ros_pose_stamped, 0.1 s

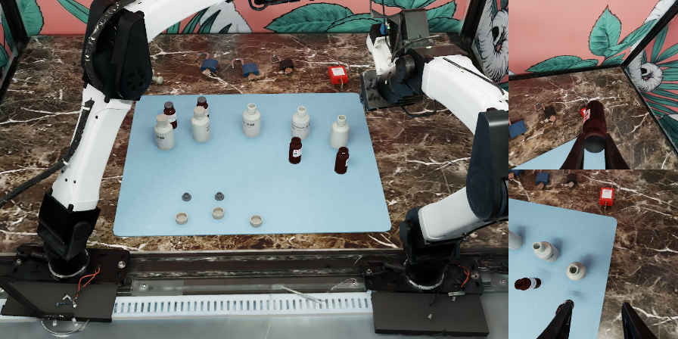R 297 -235 165, 63 17 -76, 25 -97 0, 47. L 490 -85 277, 71 -49 -50, -34 -86 37, 19. Camera -576 -33 862, 69 2 -72, 3 -100 0
right_pose: {position: {x: 0.2969, y: -0.2348, z: 0.1650}, orientation: {x: -0.930, y: -0.118, z: -0.345, w: 0.045}}
right_gripper: {position: 0.0473}
left_pose: {position: {x: 0.4896, y: -0.0853, z: 0.2767}, orientation: {x: 0.863, y: -0.073, z: 0.434, w: 0.250}}
left_gripper: {position: 0.0187}

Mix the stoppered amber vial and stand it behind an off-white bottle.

right_pose: {position: {x: 0.2968, y: -0.2350, z: 0.1649}, orientation: {x: -0.930, y: -0.118, z: -0.345, w: 0.045}}
right_gripper: {position: 0.0462}
left_pose: {position: {x: 0.4610, y: -0.0473, z: 0.1788}, orientation: {x: 0.949, y: -0.108, z: 0.270, w: 0.124}}
left_gripper: {position: 0.0000}
